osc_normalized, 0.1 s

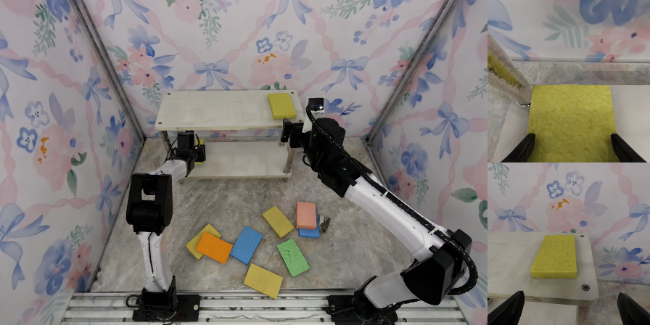R 440 -105 393, 98 11 -15, 10 -99 -3, 91. L 585 283 99, 82 2 -58, 3 -100 1, 64. Camera -113 69 872, 63 0 -78, 0 -100 0

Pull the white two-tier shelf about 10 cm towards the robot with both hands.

[-0.012, -0.020, -0.161, 0.013, -0.042, -0.023, -0.72, 0.005, 0.002, -0.034, -0.001, -0.021, 0.002, -0.36]
